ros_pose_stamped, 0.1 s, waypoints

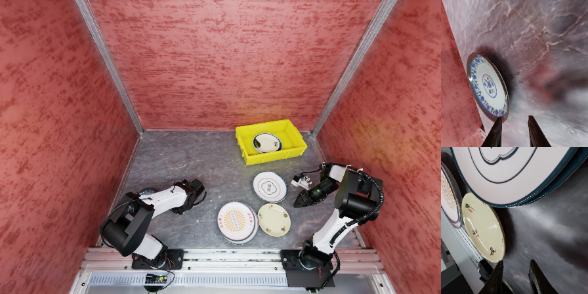R 217 -313 51, -21 61 -77, 29 -71 -64, 27. L 221 300 51, 28 62 -74, -22 -70 -68, 29. Camera -121 59 889, 64 -1 -77, 0 -100 1
right_pose: {position: {x: 0.2166, y: -0.3131, z: 0.0509}, orientation: {x: -0.923, y: -0.177, z: 0.046, w: 0.339}}
right_gripper: {position: 0.0265}
left_pose: {position: {x: 0.2207, y: 0.2997, z: 0.0513}, orientation: {x: -0.918, y: 0.157, z: -0.093, w: 0.352}}
left_gripper: {position: 0.0287}

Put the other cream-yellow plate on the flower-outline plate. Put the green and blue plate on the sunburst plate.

right_pose: {position: {x: 0.1989, y: -0.2977, z: 0.0544}, orientation: {x: -0.907, y: -0.161, z: 0.070, w: 0.384}}
right_gripper: {position: 0.0276}
left_pose: {position: {x: 0.2072, y: 0.3168, z: 0.0569}, orientation: {x: -0.907, y: 0.160, z: -0.072, w: 0.384}}
left_gripper: {position: 0.0295}
